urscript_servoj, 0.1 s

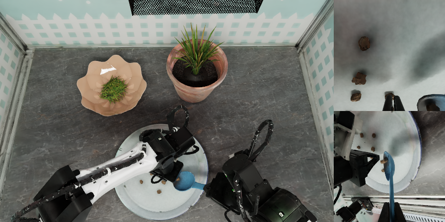R joints 36 52 49 -58 -13 68, 155 -142 169, 24 47 -85, -40 -75 -53, 4. L joints -53 120 90 -59 8 -24, 220 -26 45, -9 -9 -99, -47 -87 13, 0. Camera 58 -34 916, 40 1 -91, 0 -100 -1
servoj([0.6272, 0.9039, 0.8588, -1.0077, -0.2293, 1.1861]) # right
rq_move(243) # right
servoj([-0.9295, 2.0859, 1.5662, -1.0272, 0.1391, -0.4223]) # left
rq_move(255) # left

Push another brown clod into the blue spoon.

servoj([0.7457, 0.9129, 0.8712, -1.0030, -0.1613, 1.3196]) # right
rq_move(255) # right
servoj([-0.9192, 1.9936, 1.4479, -0.9748, 0.1302, -0.3918]) # left
